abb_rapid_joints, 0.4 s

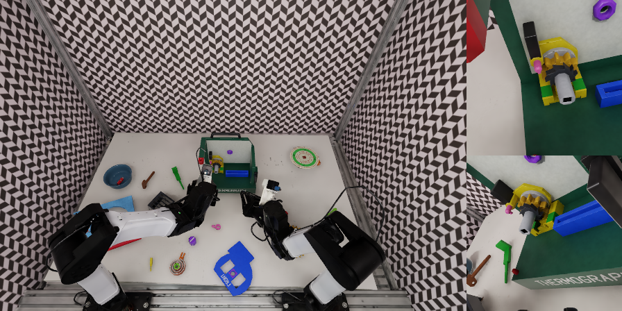R joints 33 91 18 61 3 46, 331 -96 115, 84 49 -23, 22 -69 -69, 20. L joints -49 97 50 17 -40 -11, 371 47 138, 91 -8 -40, -14 -98 -15, 33. Camera -109 -52 870, 64 0 -77, 0 -100 0
T_ROB_R: MoveAbsJ [33.3,91.3,18.2,60.6,2.8,45.6], vmax, fine, tool0;
T_ROB_R: g_MoveTo 19.9;
T_ROB_L: MoveAbsJ [-48.8,97.1,49.6,17.2,-40.0,-11.4], vmax, fine, tool0;
T_ROB_L: g_MoveTo 32.6;

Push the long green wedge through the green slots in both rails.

T_ROB_R: g_MoveTo 20.2;
T_ROB_L: MoveAbsJ [-41.0,80.1,43.0,0.9,-17.8,0.0], vmax, fine, tool0;
T_ROB_L: g_MoveTo 34.1;
